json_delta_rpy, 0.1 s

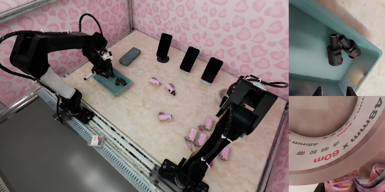R 389 -364 19, 4 0 -100, 1 -100 0, 31. L 237 256 82, 15 -41 -90, 35 -83 43, 28. Camera -169 -224 733, 49 31 -81, 53 -84 0

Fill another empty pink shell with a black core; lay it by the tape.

{"right": {"position": {"x": -1.1, "y": 1.0, "z": 13.1}, "rotation": {"roll": 0.0, "pitch": 0.1, "yaw": 0.0}, "grip": 0.51}, "left": {"grip": 0.32}}
